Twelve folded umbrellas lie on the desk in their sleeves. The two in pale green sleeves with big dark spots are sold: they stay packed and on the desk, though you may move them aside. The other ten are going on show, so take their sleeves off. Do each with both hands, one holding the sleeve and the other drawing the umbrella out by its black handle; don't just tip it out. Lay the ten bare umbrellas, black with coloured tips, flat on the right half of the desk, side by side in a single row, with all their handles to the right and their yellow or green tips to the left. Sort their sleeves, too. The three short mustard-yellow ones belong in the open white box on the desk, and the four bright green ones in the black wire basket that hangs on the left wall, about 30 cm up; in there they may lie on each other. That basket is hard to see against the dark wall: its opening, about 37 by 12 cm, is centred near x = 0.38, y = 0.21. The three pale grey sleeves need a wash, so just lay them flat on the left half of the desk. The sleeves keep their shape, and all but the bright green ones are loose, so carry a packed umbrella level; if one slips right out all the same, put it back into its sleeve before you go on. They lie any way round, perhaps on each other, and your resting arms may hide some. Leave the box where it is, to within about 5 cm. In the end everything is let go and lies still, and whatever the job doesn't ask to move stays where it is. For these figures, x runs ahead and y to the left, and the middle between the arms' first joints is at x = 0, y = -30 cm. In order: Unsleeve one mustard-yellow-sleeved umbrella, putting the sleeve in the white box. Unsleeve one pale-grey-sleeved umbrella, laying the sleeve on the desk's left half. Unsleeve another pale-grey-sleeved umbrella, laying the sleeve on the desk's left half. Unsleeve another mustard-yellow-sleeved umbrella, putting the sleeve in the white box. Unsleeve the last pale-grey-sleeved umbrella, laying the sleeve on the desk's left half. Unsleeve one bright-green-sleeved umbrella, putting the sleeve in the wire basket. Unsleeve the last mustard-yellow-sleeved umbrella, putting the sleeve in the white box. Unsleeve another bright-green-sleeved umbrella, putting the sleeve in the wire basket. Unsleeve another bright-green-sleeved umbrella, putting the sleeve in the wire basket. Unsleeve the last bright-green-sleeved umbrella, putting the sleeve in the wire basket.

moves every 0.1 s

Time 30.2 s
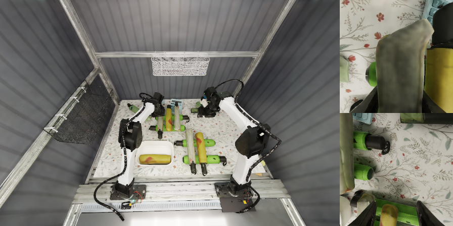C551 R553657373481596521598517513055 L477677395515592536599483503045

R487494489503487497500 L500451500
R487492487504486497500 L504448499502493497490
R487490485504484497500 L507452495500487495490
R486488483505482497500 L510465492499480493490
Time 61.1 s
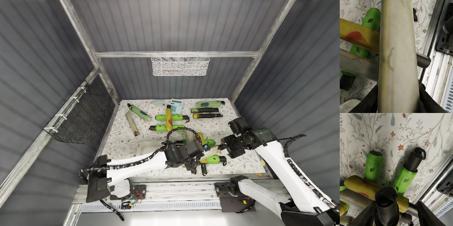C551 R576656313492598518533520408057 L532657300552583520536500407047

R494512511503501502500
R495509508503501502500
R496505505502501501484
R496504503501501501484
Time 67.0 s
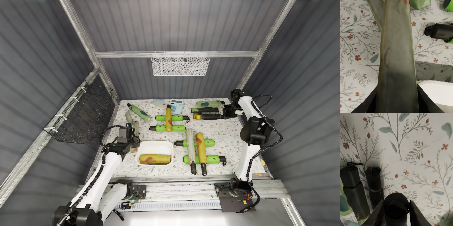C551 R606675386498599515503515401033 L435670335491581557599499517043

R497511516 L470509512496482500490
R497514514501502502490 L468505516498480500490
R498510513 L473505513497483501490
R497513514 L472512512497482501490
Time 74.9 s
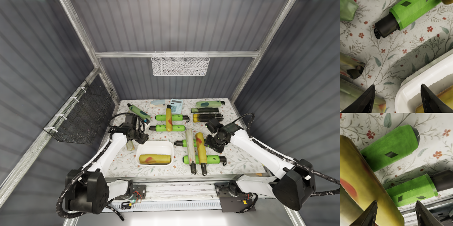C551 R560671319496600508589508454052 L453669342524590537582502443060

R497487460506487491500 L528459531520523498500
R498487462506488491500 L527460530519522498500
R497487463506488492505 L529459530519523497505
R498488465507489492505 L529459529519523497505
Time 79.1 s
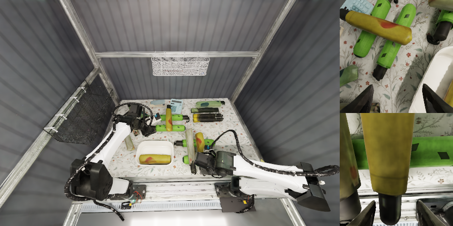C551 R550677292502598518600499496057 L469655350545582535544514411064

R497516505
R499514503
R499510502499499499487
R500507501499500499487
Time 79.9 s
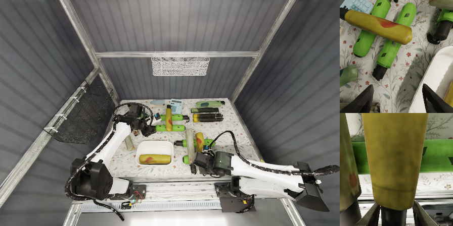C551 R548680293500598519600500497044 L469655350545582535544514411064

R503505500499500498460
R502503500499500499460
R502502499499500499467
R503502499499501499467
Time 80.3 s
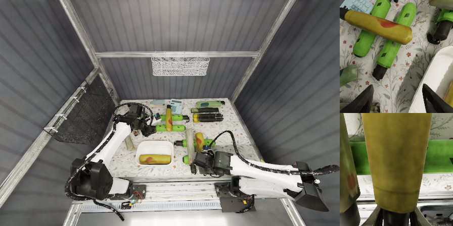C551 R548680293500598518600500497033 L469655350545582535544514411064

R503502499499501499467
R503493499 L505498500501504500500
R503484499 L510496501501509500500
R503469499 L513494501502513500500
R501456499 L515493499501515500500
R498449501 L515494496501515499500
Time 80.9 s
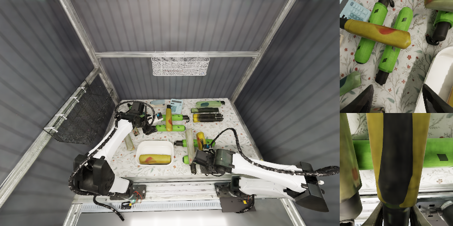C551 R549674292503599516600498497033 L472654352547582533535517408064

R497448508502495502490 L517494495500516499500
R499450513501490501490 L517495494500517499500
R500460514501489500490 L515495494499515498500
R498471518502482500490 L516495494499516498500
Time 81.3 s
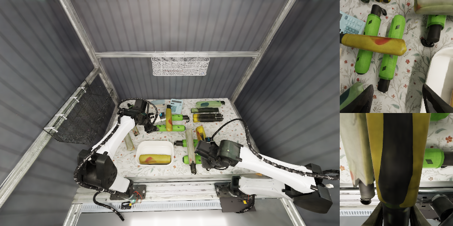C551 R549661296501599515600499502033 L476652353551582527522518404064

R496481522502476500490 L518494493499518498500
R494486528502472501490 L521493494500521498505
R489486532503469503490 L522493492500522498505
R485487534504467505490 L521493491500522498500
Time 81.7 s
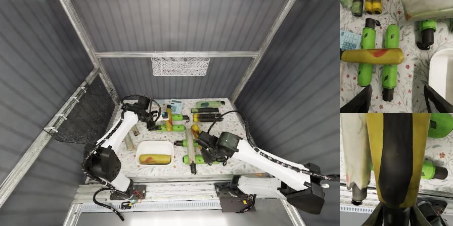C551 R551661303503599511597495523033 L482650354555582519505520402069

R482486535504466507490 L521493491499522498500
R480486537505466508490 L521493490499522498500
R479486538506466508490 L520493490498522498500
R478486538506465509490 L520494488498522498500
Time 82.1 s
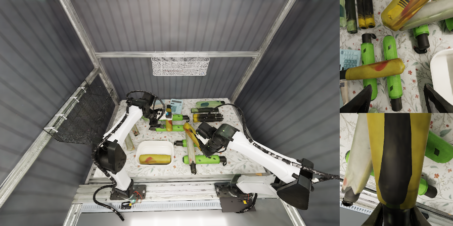C551 R550661312499600508587497549033 L488647355557581510485523404069

R478486538506466509490 L519494488497522498500
R478485537506468509490 L518495488497520498500
R479484534507471509490 L516496487497518498500
R479484529507474509490 L512497486496516498500
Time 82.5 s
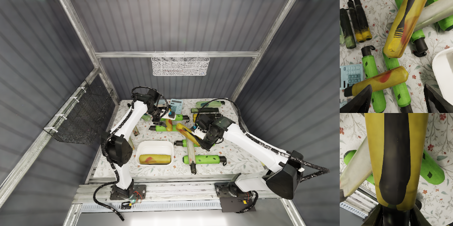C551 R549662321496600506572499570033 L494645355558581502468525409069

R481484521507481509490 L508499486495511498500
R481484519506484509490 L506499488495510498500
R482484518506487509490 L506499488495508498500
R482484519506488509490 L507499490496508498500
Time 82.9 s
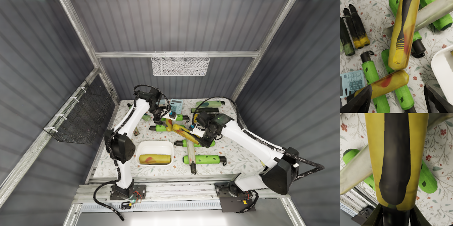C551 R548662325495600505561499579033 L496644355558581497460525412069

R483485518505488508490 L507499490495508498500
R482485518505488508490 L508499490495508498500
R482485518505489509490 L507499490495508498500
R483485514505491509490 L505500489495507498500
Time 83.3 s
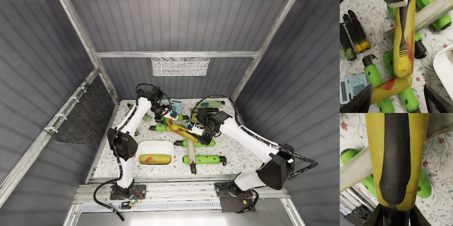C551 R548662328494600504554500584033 L498643356558581494455526415069

R484485511505493509490 L503501489494505498500
R484484509505495509490 L502501489494503498500
R483484509505497509490 L502502490494502498500
R483484509505498508490 L502501491495502498500
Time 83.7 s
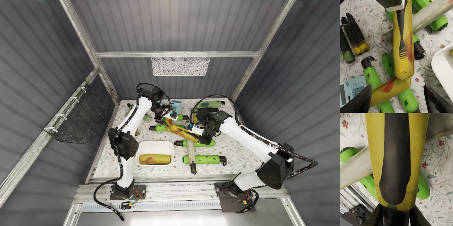C551 R548662329493600504551500586033 L498643354558581492453525415069

R484484509505498508490 L502502493496501498500
R486487507504498507490 L501502495497501499500
R490493503502499505490 L501502497
R494497501501499503490 L500503497
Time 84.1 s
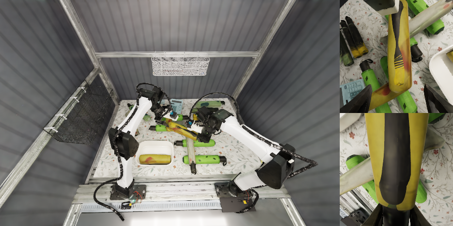C551 R545659331488599507550500586033 L498642353559580489452524415069

R497498500 L500503499
R499498501 L500503499
R500498501 L500501500
hold
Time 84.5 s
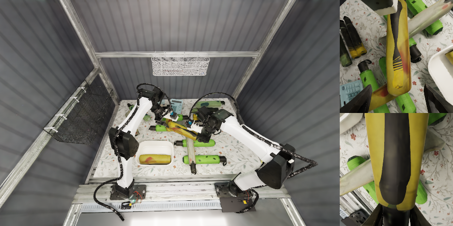C551 R544659331487599507550501586033 L498643353559580488452523415069

hold
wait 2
L502506500
L505511500500499499500
L513522498
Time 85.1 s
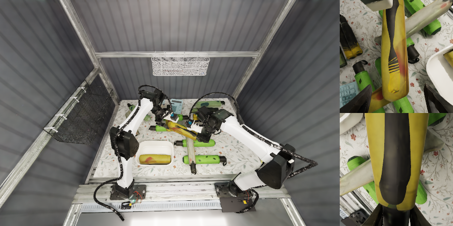C551 R544658331487599507550500587033 L499648351558580485451519415069

L519525499502499497500
L523520500504499496500
L524511503507498495500
R499499502 L519501504507498496500
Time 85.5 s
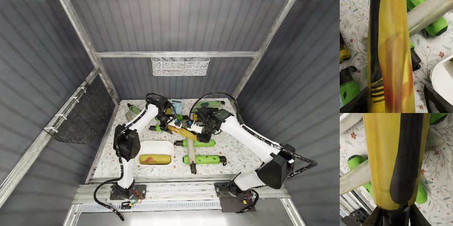C551 R544658330487599507550501587033 L505661349557580482450516415069

L515495505507497496500
L510489506507497496500
L506489505506497497500
L503487505505498498485
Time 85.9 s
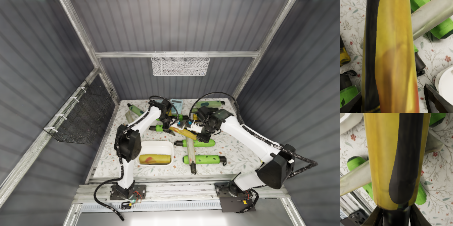C551 R544658331486599508550500587033 L509663349558579483451518415066

L501484505505498498485
L500484504505498498492
L499485502504498498500
L499485501504499499500
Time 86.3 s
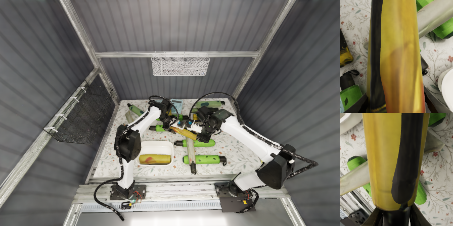C551 R544658331486599508549500587033 L509662350559579485452520415055

L499487501503499499500
L499491501502499499460
L499496501501499500460
L499499500500500500460
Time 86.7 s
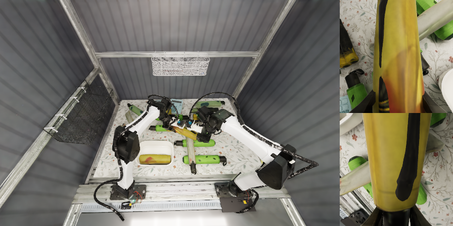C551 R544658331486599508549501587033 L509659350561579487453523415046

L499499500500500501460
L499499500500500501460
R506501497 L498499501
R512501494 L497499502
R523501487 L493499504
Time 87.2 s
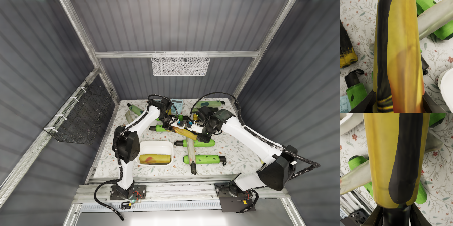C551 R545657330485599508549500587033 L509659350560579487453522415046

R532503482 L490500507
R540503478 L485501510
R542503477 L481503511
R534505480 L483505508
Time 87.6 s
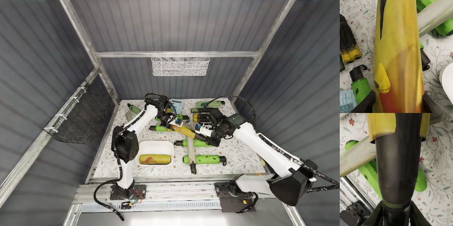C551 R556656324485598511550498586033 L506657353561579490454525415046

R534506479497499498490 L483507507
R536507478497499498490 L483509507
R533507479496499498490 L485509506498502501490
R536507476496499498490 L483512507497502501490
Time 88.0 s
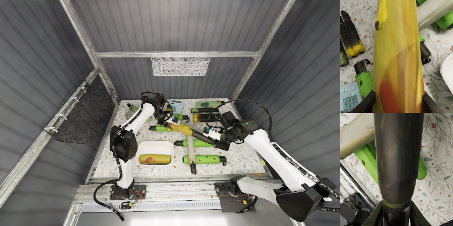C551 R566655319484598513551497586033 L501656356561579492455527415046

R538509475495498497490 L481515507496502501490
R534510477495498497490 L484515506495502501490
R535508475494498497490 L482515506495502501490
R535508475494497498490 L482514505495503500490
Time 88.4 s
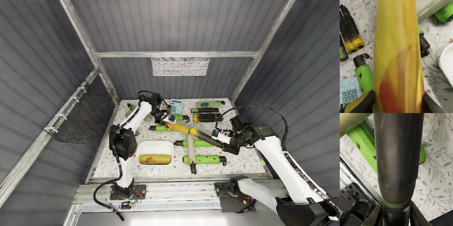C551 R577655314486598514554496584033 L496656358560579492455526415046

R530509475494496499490 L485513506496503500490
R526512488493490500490 L476514505496500500490
R523515503493486501490 L468514502495498501490
R519516509493486502490 L468515499495497501490
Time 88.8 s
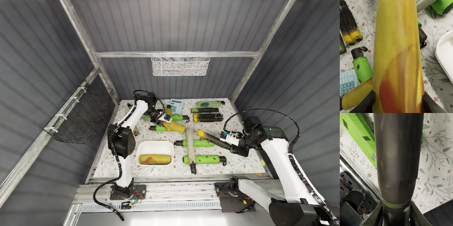C551 R588657313489599511553497585033 L488657360560580492456524413046

R511515521495484503490 L470514487494495502490
R504511531499483504490 L476510475494494503490
R501511540499483504490 L478504468496492503490
R500510531499487505490 L483500479499493503490
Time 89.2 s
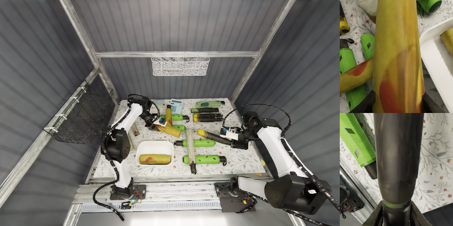C551 R592661323489599508543498590033 L480659351558581490461516409046

R499511532499488505490 L481502482499491503490
R499511531498488505490 L480508482498490504490
R500513537497487506490 L476512474495488505490
R498512528497489506490 L480509481496491504490
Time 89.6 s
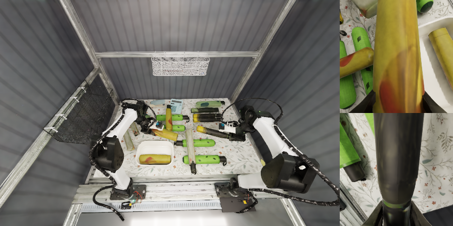C551 R595663336488599508534497594033 L474659343556583493469513406046

R498512528497489506490 L481506483497491504490
R498512528497488506490 L481508482496490504490
R499514535496487506490 L478510475494489504490
R498515524495489506490 L482508481496491504490
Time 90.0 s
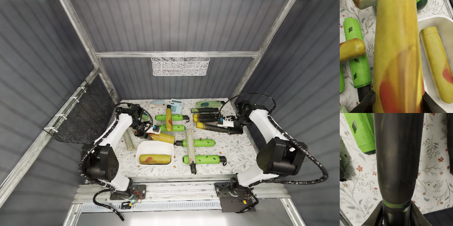C551 R597665348488599508526495596033 L469659336554584496477510403046

R498515523495489506490 L483507482496491503490
R498514524495489507490 L482509479495491504490
R499515529494488507490 L479510475493490504490
R499519530493488507490 L480513473493490504490
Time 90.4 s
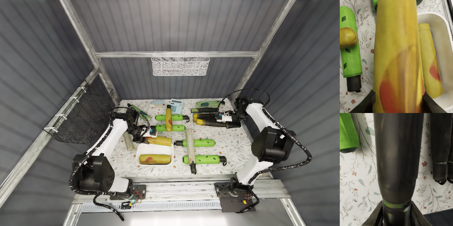C551 R599667361488599509518493598033 L463659330551586499486507401046

R498520527492487507490 L481517472493489505490
R497518518491488507490 L485519475493491505490
R496521517491488507490 L493526484494493505490
R496525516490488507490 L501532494496494505490
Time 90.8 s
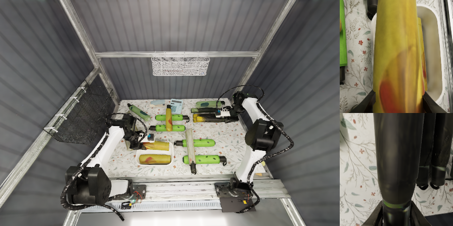C551 R602670375488599509509492599033 L460663322548588498494501400046

R495523508490490508490 L503530499497496504490
R493533501490492508490 L507531504499497504490
R492538493489493508490 L509529509500498504490
R492534491490494507490 L507527508500498504490
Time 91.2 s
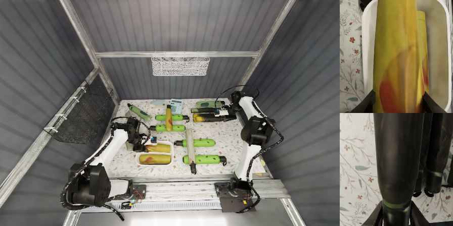C551 R603676380487599506503494600033 L462671321545589498496500400046

R492537491491495507490 L506527507499499503490
R492535491493496507490 L504528507499498503490
R492536488493497507490 L503528505499499503490
R491533487492498507490 L502525504499499503490
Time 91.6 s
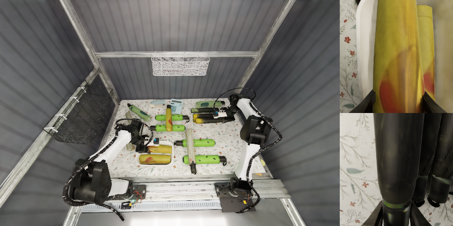C551 R603683381486599506501494600033 L464676322543590498497500400046

R492531487492498507490 L501521504
R492528488492498507490 L500520503
R492529486492498507490 L499521501
R491530484491498507490 L499521500497500501490
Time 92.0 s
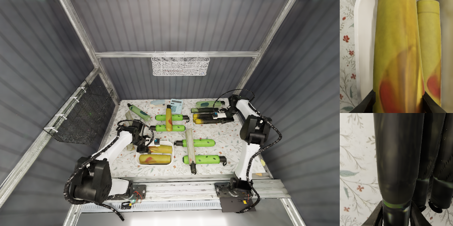C551 R603686382487599507501493600033 L464679323542591500497501400046

R491530483491498507490 L500520500497500501490
R491528484491498507490 L500519500
R491527484491498507490 L500518499
R491525484491498507490 L499516498
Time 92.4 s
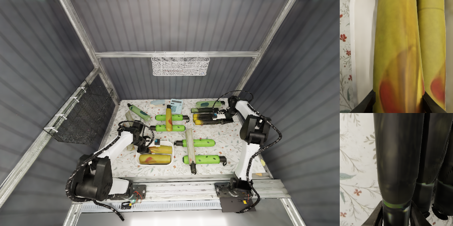C551 R603688382486599507501493600033 L464681323542591500497501400046

R491523483491498507490 L499514498
R492521483491498507490 L499513498
R492520483491498507490 L500512498497500502490
R491520483491498507490 L500512497497500502490
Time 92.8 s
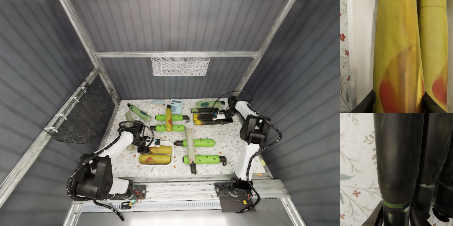C551 R603689382486599507501493600033 L464682323542591499497500400046

R491520483491498507490 L499510498
R492518484491498506490 L499506499
R494511487493498504490 L499502500
R497503491496499502490
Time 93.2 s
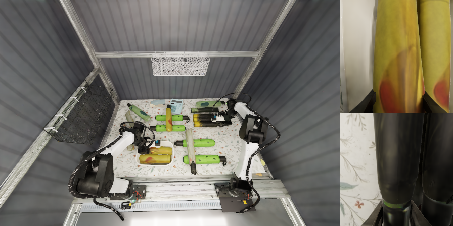C551 R601694379480598501500499600033 L464684323541591498497499400046

R499499493
R499499495
R500499496
R500499496
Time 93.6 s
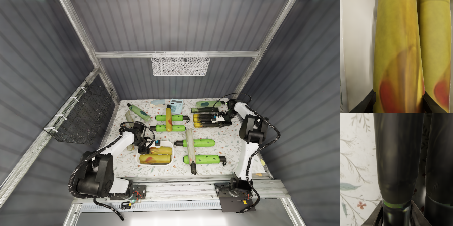C551 R600694378480598500500500600033 L464684323541591498497499400046

R501499497
R501499498
R501498498
R501499498
R501499498
R501499499
R501499499
R501499500
R501499500
R502499500
R502499500
R502499501
R501499501
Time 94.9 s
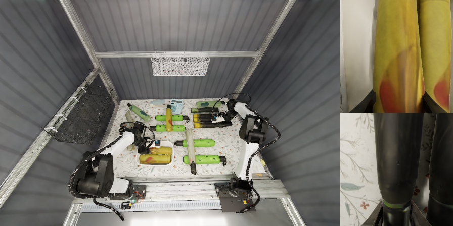C551 R600694377480598499500501600033 L464684323541591498497499400046

R501499501
R501499501
R501499502
R501499502
R501499502
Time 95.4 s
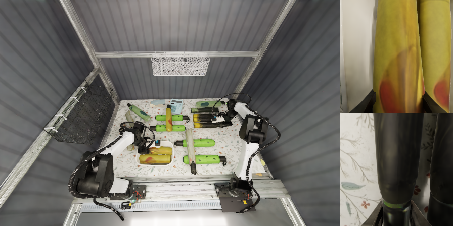C551 R601694377480598498500502600033 L464684323541591498497499400046

R501499502501500500514 L500500500500500499514
R500499502501500500514 L500500500500500499509
R500499502501500500512 L501500500500501499508
R499499503
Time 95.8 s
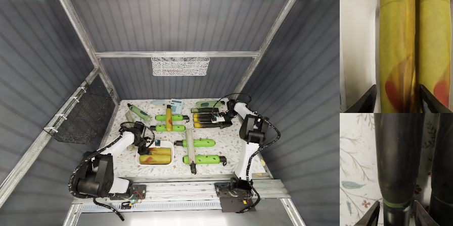C551 R601694377481598498500502600046 L464684323540591497497498400055

R499499503
R499499503
R499499503
R499496503 L500491501
R499494503 L499484501
R499491503 L498469502501500500500
